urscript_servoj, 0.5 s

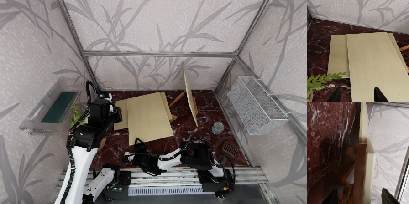R joints 84 127 67 31 60 -72, 196 167 68, 91 34 -24, 18 21 96, 54. L joints -13 51 77 -60 -6 -18, 245 266 350, 83 -8 -56, 4 -98 20, 40. Camera -144 94 876, 65 -3 -76, -2 -100 2
servoj([1.4658, 2.2212, 1.1708, 0.5343, 1.0540, -1.2587]) # right
rq_move(106) # right
servoj([-0.2203, 0.8958, 1.3516, -1.0476, -0.1015, -0.3128]) # left
rq_move(145) # left

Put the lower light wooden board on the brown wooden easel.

servoj([1.4039, 2.2833, 1.2513, 0.5884, 0.9616, -1.3236]) # right
rq_move(105) # right
rq_move(144) # left
